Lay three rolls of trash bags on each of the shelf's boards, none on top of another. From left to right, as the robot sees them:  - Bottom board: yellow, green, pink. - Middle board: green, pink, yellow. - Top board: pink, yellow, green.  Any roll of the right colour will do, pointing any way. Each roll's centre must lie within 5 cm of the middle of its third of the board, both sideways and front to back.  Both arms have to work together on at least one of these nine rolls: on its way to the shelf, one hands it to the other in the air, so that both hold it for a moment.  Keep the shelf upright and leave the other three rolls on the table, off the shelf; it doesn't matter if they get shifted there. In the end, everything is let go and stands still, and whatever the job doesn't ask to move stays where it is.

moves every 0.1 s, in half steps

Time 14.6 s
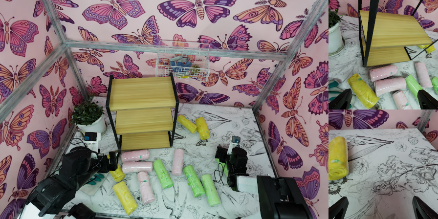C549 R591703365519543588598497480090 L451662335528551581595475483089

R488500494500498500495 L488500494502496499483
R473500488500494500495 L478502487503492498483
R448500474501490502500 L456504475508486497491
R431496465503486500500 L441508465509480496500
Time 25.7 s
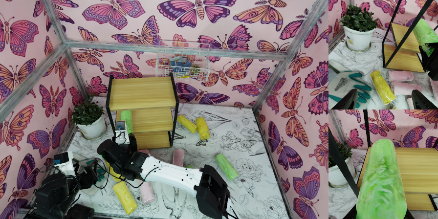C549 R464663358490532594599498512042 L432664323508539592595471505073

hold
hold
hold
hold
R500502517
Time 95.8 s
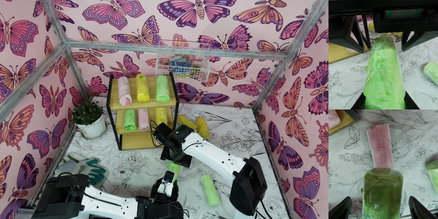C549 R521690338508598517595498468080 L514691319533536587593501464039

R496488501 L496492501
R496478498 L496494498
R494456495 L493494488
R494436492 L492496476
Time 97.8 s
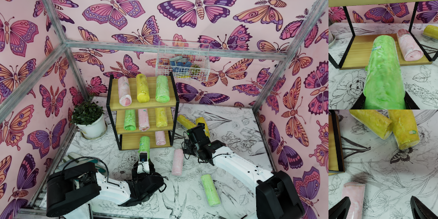C549 R547696361504580560599503489084 L483702348494531595600503506039

R535482589550484500500 L507500572499492496490
R534478587551484501500 L512498566502496496490
R532478586551484501500 L517496550
R530480585550484500500 L517496540502502496490
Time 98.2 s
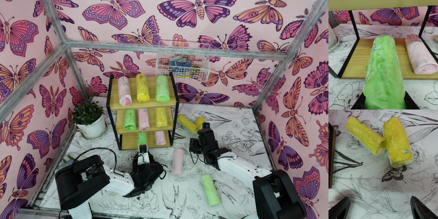C549 R554700370501569572600504495084 L481703357487530594599504512039

R530486583547484499500 L521494524501506494490
R530490580547484499500 L523494518501506494490
R530486573546484498500 L520498510501506494490
R525480566544486499500 L520500510499506496490
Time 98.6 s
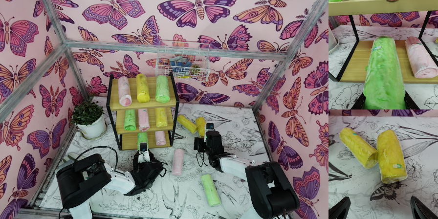C549 R561704378498558581600503501084 L481702358487530595599504513039

R520472560542486499500 L517500510499506496490
R516470551537488499500 L517500510499506496490
R515470544532490499500 L515500506499506496490
R512474536527492499500 L511500504
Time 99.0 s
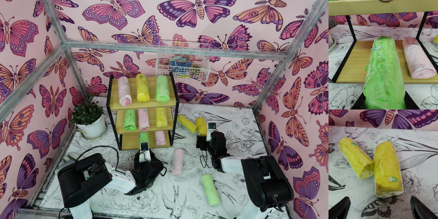C549 R564704383494549587600502505084 L483702359489530595599503511039

R513478533524494499500 L507500502
R512484526522494499500
R512488523519496498500
R514488522519496498500
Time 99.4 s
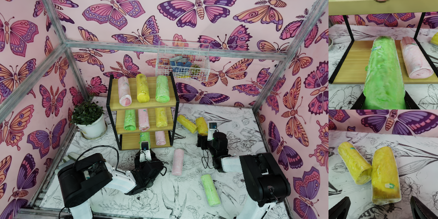C549 R565704386493544590600501508084 L484702359490531595600502510040

R514486522519496498500
R512486519517498500500
R509484516513498500500
R505482514513498500500
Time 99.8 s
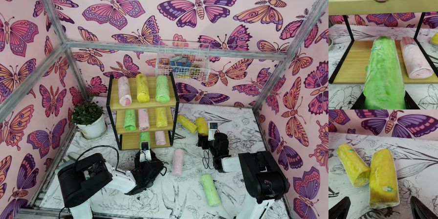C549 R566705387492541591600501509084 L484702359490531595600502510040

R507484512510498500500
R507484512510500500500
R508486511510500500500
R506488511507500500500
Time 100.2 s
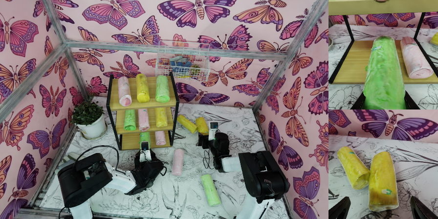C549 R566704387492539592600500509084 L484702359490531595600502510040

R503492508
R501494504
R500496503
hold
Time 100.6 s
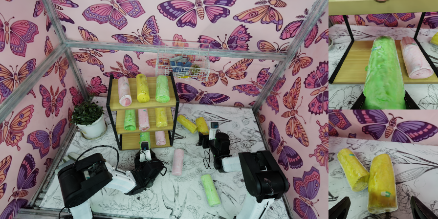C549 R566703388491537592600500509084 L484702359490531595600502510040

hold
hold
R501508504500498500500 L499506516
R500516507 L499514531500498500490
R499532516502494499500 L500524553
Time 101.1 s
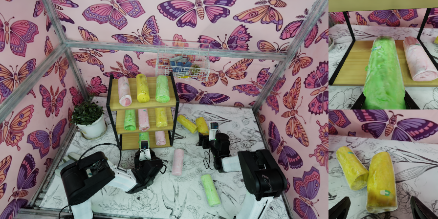C549 R567705388491538592600500510084 L483703361488531594599503511040

R498540524504494499500 L504528565502500496490
R496542528504494499500 L506530568502504496490
R495538529507496500500 L511528567504506495490
R493526528508498501500 L513520558502508493490
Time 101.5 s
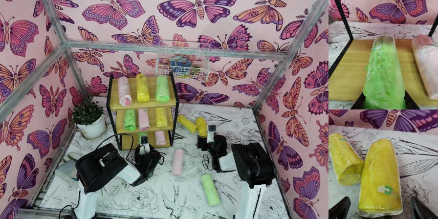C549 R567716391489540591599500512084 L480711373485532594599504515040

R494518525508498501500 L516514548504508492490
R494510519508500501500 L517504532504508495490
R496504515507500500500 L516500521504508495490
R496498511506500501460 L514496509502508496529
